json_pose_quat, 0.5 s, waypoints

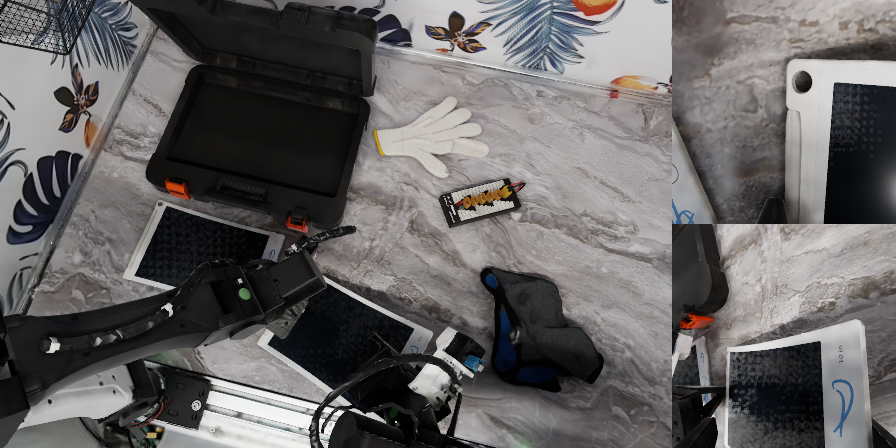R 134 -60 127, 65 23 -72, -30 -80 -53, 80. L 188 130 14, 21 -5 -98, -34 -94 -2, 0. Camera 93 9 752, 32 8 -94, 23 -97 0
{"right": {"position": [0.134, -0.060, 0.127], "rotation": [0.210, -0.896, 0.240, -0.309], "gripper": 0.080}, "left": {"position": [0.188, 0.130, 0.014], "rotation": [0.008, 0.979, -0.174, 0.110], "gripper": 0.000}}

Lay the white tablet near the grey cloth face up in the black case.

{"right": {"position": [0.138, -0.046, 0.144], "rotation": [0.249, -0.883, 0.255, -0.307]}, "left": {"position": [0.166, 0.122, 0.000], "rotation": [0.026, 0.979, -0.190, 0.063]}}
